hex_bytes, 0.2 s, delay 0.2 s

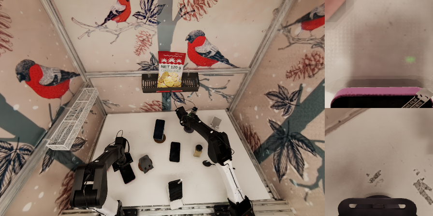R 215 799 621, 44 70 56, 79 1 -62, 58. L -267 872 319, -8 99 7, 84 3 54, 72. Camera 893, -1 72 69, 100 1 0

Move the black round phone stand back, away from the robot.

80080080080080080086180C8097F98008008005FB
